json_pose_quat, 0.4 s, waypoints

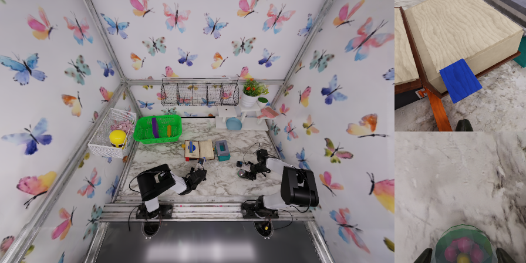R 223 -255 22, 12 47 -88, 96 -27 -1, 53. L 259 25 51, 83 -34 -44, -38 -92 -2, 0. Camera -124 59 888, 64 0 -77, 0 -100 0
{"right": {"position": [0.223, -0.255, 0.022], "rotation": [0.157, -0.772, -0.585, -0.195], "gripper": 0.053}, "left": {"position": [0.259, 0.025, 0.051], "rotation": [0.097, 0.832, -0.171, 0.519], "gripper": 0.000}}

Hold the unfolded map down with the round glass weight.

{"right": {"rotation": [0.158, -0.771, -0.585, -0.195], "gripper": 0.012}, "left": {"position": [0.281, 0.012, 0.049], "rotation": [0.100, 0.833, -0.176, 0.515]}}
